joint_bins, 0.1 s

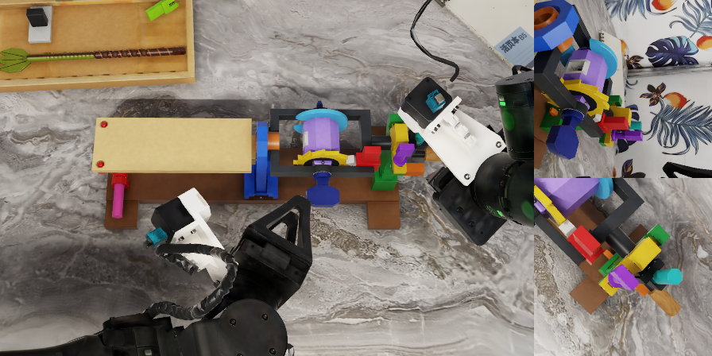R joints 20 63 59 -55 -3 -28, 257 -203 191, 47 23 -85, 69 -70 19, 30. L joints -76 88 40 28 -49 -95, 213 -47 177, 88 -42 -22, 12 -27 96, 30. Camera -4 -6 834, 36 -2 -93, 1 -100 3

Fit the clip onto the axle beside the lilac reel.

133 112 107 147 139 149 84 131 123 135 107 134 134 84
